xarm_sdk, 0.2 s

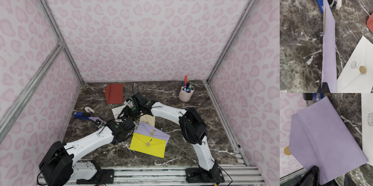R 302 173 127, -12 82 -55, 5 -55 -83, 40. L 228 245 115, 50 47 -73, 82 -53 23, 1. Camera -114 55 890, 63 0 -77, -1 -100 0
right.set_servo_cartesian([302.1, 173.2, 127.5, -123.6, 1.4, 7.6])
right.set_gripper_position(379)
left.set_servo_cartesian([227.6, 244.9, 115.0, 162.8, -40.2, 68.6])
left.set_gripper_position(11)

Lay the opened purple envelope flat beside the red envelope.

right.set_servo_cartesian([302.1, 173.1, 127.7, -123.6, 1.4, 7.6])
right.set_gripper_position(386)
left.set_servo_cartesian([245.6, 237.9, 146.3, 160.6, -42.9, 69.2])
left.set_gripper_position(0)
